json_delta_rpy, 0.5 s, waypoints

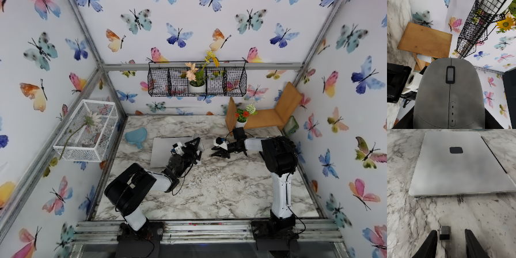R 409 -64 34, 6 88 -48, 100 -5 3, 34. L 352 32 203, 80 -60 6, 11 23 97, 62. Camera -119 65 884, 64 -1 -77, -1 -100 0

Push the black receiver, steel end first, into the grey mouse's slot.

{"right": {"position": {"x": -6.2, "y": -1.0, "z": -22.7}, "rotation": {"roll": -0.6, "pitch": 2.6, "yaw": 2.0}}, "left": {"position": {"x": 0.0, "y": 0.0, "z": -0.1}, "rotation": {"roll": 0.0, "pitch": -0.1, "yaw": 0.1}, "grip": 0.55}}
